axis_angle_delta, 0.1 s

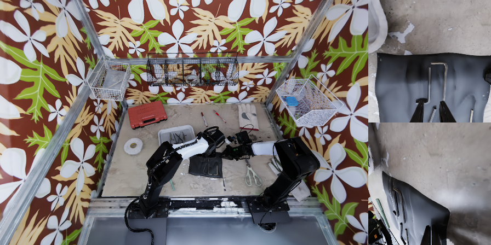R 277 -120 17, 13 69 -72, -11 -71 -70, 0. L 272 -17 62, 23 -7 -97, -16 -99 4, 19. Camera -118 114 892, 61 -1 -79, -5 -100 -2

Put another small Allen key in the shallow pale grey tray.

right position: -0.7 -0.9 -2.0; rotation: -0.84 0.53 -0.10 5.1
left position: -0.4 0.2 -2.8; rotation: 0.74 0.68 0.00 3.6; gripper: 2.0
